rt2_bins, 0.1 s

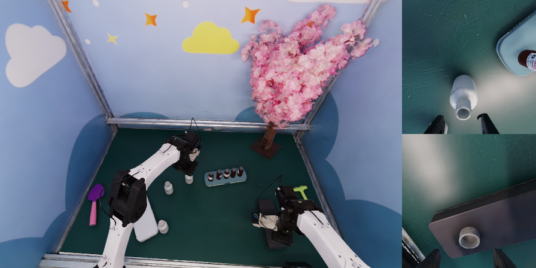R 151 -300 62, -1 0 -100, 94 -34 -1, 53. L 416 57 91, 16 -10 -98, -48 -88 1, 39. Camera -56 -1 860, 68 0 -73, -1 -100 0

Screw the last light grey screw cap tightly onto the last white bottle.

0 128 128 128 128 128 128 104 128 128 126 128 128 128 143
